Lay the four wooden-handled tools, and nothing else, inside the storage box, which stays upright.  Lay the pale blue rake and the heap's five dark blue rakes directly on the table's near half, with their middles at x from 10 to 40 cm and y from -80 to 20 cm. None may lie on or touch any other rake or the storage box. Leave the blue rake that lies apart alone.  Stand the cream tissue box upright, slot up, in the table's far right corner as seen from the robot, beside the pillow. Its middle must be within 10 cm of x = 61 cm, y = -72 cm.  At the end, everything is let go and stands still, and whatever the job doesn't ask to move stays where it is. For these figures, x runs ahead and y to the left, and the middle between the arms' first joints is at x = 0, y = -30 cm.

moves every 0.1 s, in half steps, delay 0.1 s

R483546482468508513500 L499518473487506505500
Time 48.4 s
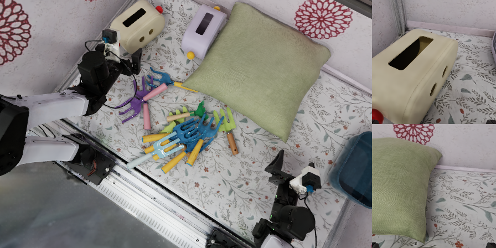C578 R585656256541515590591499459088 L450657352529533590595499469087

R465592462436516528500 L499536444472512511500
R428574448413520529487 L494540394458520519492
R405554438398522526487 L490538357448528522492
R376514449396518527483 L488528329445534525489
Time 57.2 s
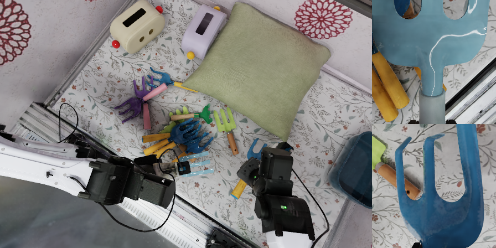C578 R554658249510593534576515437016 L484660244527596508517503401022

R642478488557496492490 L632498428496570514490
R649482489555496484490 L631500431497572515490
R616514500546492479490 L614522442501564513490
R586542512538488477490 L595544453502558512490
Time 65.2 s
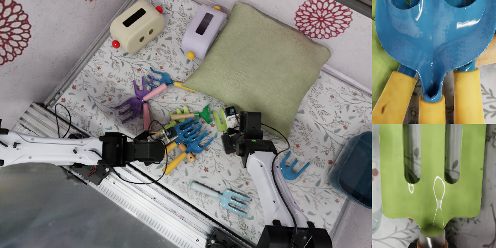C578 R541687276493596526596500527022 L478685269539589522548501412022

R503506485 L494514494498506505479
R505502468 L494514494498504505490
R509494445 L480500493498504513490
R510488426496502500490 L467488493499504519490
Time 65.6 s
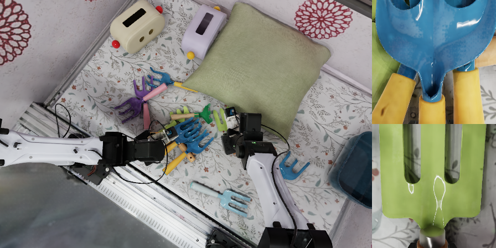C578 R541687274493596529596499527022 L478685269539589522547501412022

R507468421491502500490 L462458493498504522490
R509452429489502501490 L462430493497504520490
R508426452492502502490 L481394494499504510490
R507410467 L497370495498504501490
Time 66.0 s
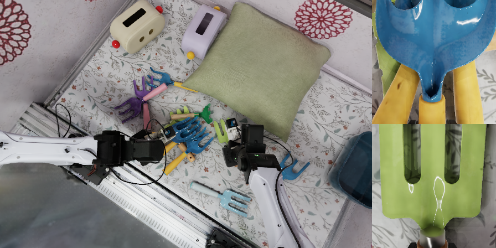C578 R541684264493597522596501527022 L474679269533592522547504412022

R503388485 L509382495498504496490
R504368503504500500490 L511402496499502494490
R503376514512500500490 L500446496
R505394518513500499490 L494470494
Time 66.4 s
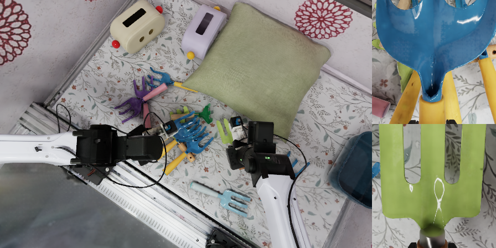C578 R542669264493597522596501527022 L478662269538590522547502412022

R505436504509500500490 L494482494
R506464499 L500480496
R504478495 L504478495
R504478500507502501490 L506478494
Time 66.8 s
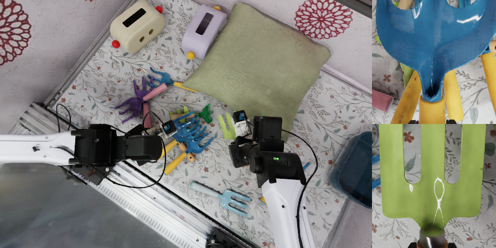C578 R542661265493597523596501527022 L476662269535591522547503412022

R506476503507502501490 L507478496
R505476504509502500490 L507484496
R505478504507502501490 L503494496
R503482505507500501490
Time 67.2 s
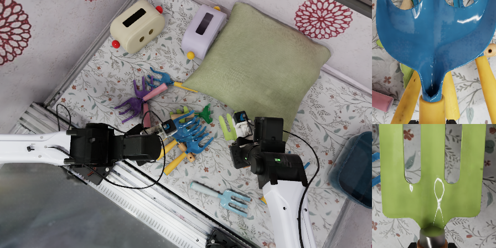C578 R542660264493597524596500527022 L477659269538590521547502412022

R501490506
R500496504
R498498505
R498498505
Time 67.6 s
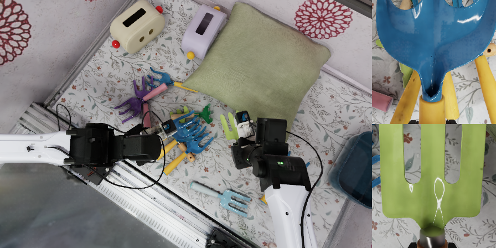C578 R543659264493596526596500526022 L477659269538590521546501411022

R497498504
hold
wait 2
R517496493498504501490 L519502492497506504490
R534488484496510502490 L537502484497510506490
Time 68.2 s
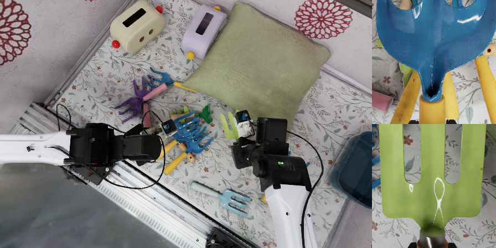C578 R543658265493596526596500527022 L477659269537590521546501411022

R574470473495520503490 L576502468493520513490
R602456465494526501490 L603504455493528517490
R626444463496532502490 L621506445493534524490
R634444461496534502490 L623510442491538530490
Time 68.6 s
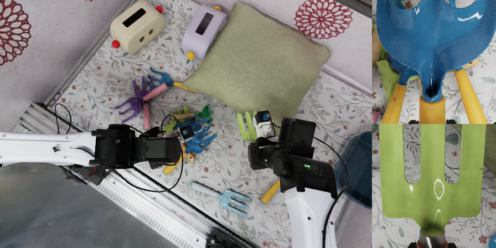C578 R556653263495596527599501514022 L490659265533593515538502407022

R637456459496534502490 L625510441492538532490
R640470460496534502490 L625512441492540532490
R642494463493534504490 L619528446494538526490
R646512466491534505490 L611546453495534521490
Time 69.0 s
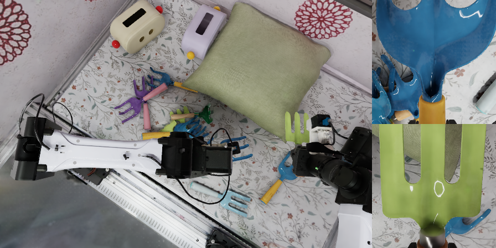C578 R585642258505595532599498488022 L519658255526597506517501401022

R646526468492534507490 L574582469498524513490
R646532468494536506490 L548606479498516505490
R646542468496536505490 L512620489498510505490
R647550472496536505490 L501622493498506505490
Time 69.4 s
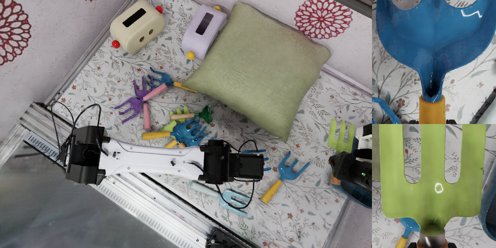C578 R608643253511595529595499469022 L529667252523597503508501400022

R648562474497536504490 L499606494498504505490
R650570477498538501490 L499588494
R638584481500536500490 L499570494500502504490
R628594487501534497490 L493562495499502507490
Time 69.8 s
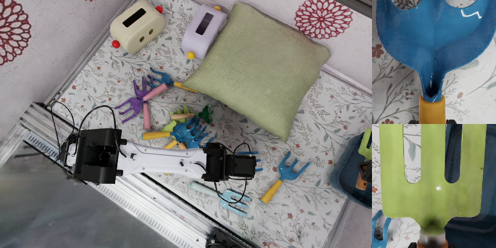C578 R635652248516595527587500450022 L528681252521598503507502400022

R591608496503524496490 L492554493499500507490
R563620502502518495490 L488546495499500507490
R528626501499512498490 L488540495499500507490
R506634499496508505490 L490534494499500507490
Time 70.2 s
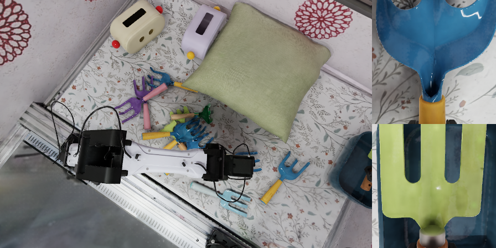C578 R646664246520594527582499442022 L528683252521598503506502400022

R498620496494506506490 L490534494499500507490
R498600496494506506490 L488534495500500509490
R495580496494506506490 L488530495499500507490
R493570492494506506490 L490520499499500507490
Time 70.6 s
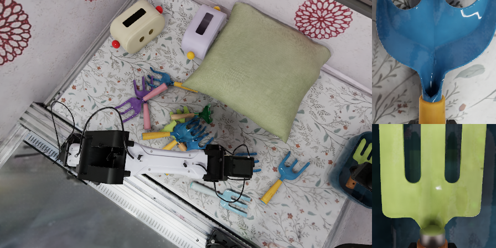C578 R646678246519595526581500442022 L528685252520598503506502400022

R491562491494504506490 L491512500
R487556489492504507490 L489510501
R488548491492504507490 L489510501
R488544491492504507490 L489510501
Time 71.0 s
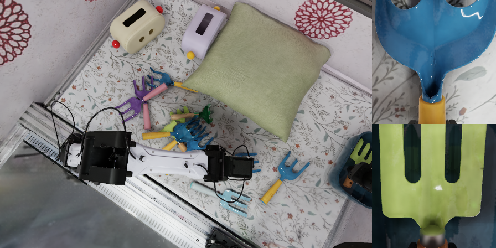C578 R646681246519594526581500442022 L528686252520598503506502400022

R488544491492504507490 L491510500
R487544489493504508490 L491508500
R488540491493504508490 L491506500
R490526494494504506490 L493502499
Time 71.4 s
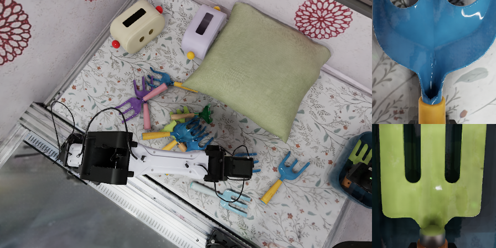C578 R646684245518595525581500441022 L528687252520598503506502400022

R495508498 L493500499
L493500499
R498496501 L493500499
R498496501 L493500499
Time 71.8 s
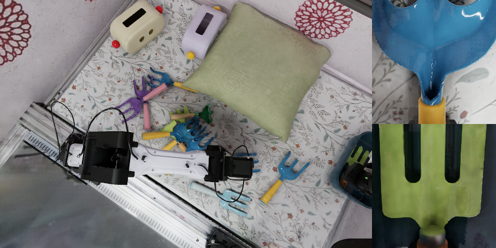C578 R645687244517596523580500440022 L528687252520598503506502400022

R498496501 L493500499
R498496501 L493500499
R498496501
R498496501
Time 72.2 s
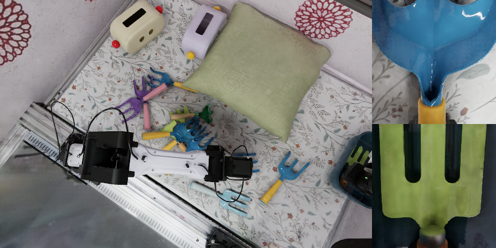C578 R645687244517596522580500440022 L527687251518598503506502400022

R498496501
R498496501
R498496501
R498498501502498499520 L500500500499500498520
R498500501502500499520 L500502500499500498520
R498500501501500502518 L503502501501500497517
L517494502502500492500
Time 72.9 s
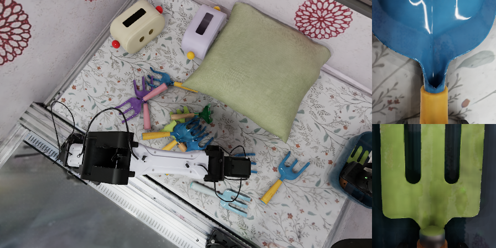C578 R645687245518596523580499440040 L524688251513599502505501400040

R487480493498500505500 L513474502503500494500
R478462489495500512500 L503454505504500498500
R476418486495500512500 L501412506
R483374489496500509500 L510368506502500495500
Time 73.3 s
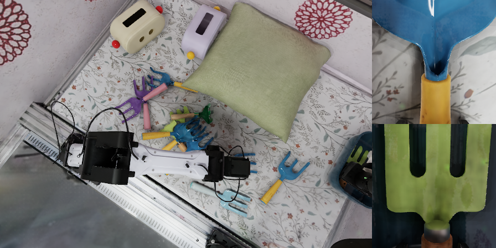C578 R643686244514597521580501440040 L521688251508600502505502400040

R487340498503500496500 L524332507504494477500
R481326503506502490500 L525310509506490465500
R432372496502504492500 L472336520511472458500
R395418491500506496500 L429368532513456454500
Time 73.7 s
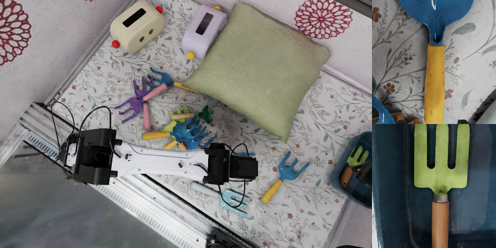C578 R640662245518596523580499440040 L519668251510599503510502400040

R361466480495508503500 L380410543516442459500
R358484478492510507500 L373432542518436458500
R369486481495512503500 L384442538516434455495
R376482481496514500500 L390444537515434453495
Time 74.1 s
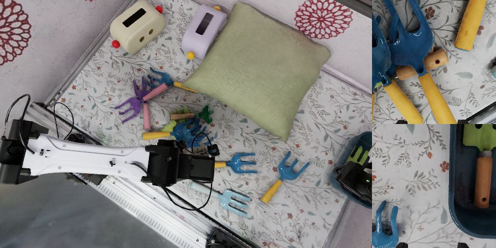C578 R617659243513597519581501441040 L493661256512598512532508406040

R373480481497514499500 L425462534510440451500
R372480479496516500500 L454482532506446453500
R370484475494516501500 L494510531506462465500
R368486472492518502500 L524526528505476472500
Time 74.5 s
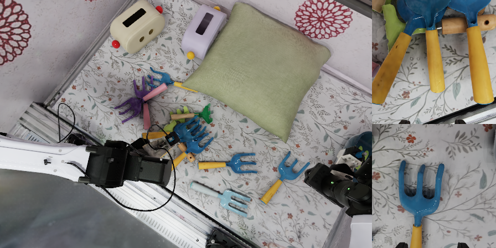C578 R593656242513598517580500440040 L473661259518596521556507418036

R367490470490518503500 L546510521505488472500
R369490469490520503500 L550492516507492471500
R372490470490520503500 L551476513507494471500
R374490469489522501500 L546474513506496474500
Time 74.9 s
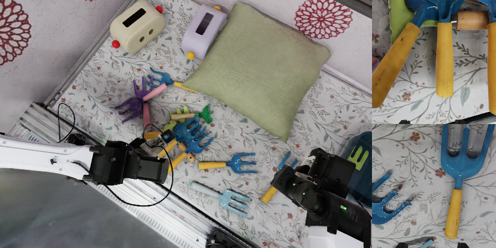C578 R569654240512598515580500440040 L472666260517596522561507421036

R377490471492524502500 L542474514507496476500
R381490474494524501500 L542476514507496476500
R406492478496526500500 L538476511506496478500
R431494486497526499500 L529480507504498482500
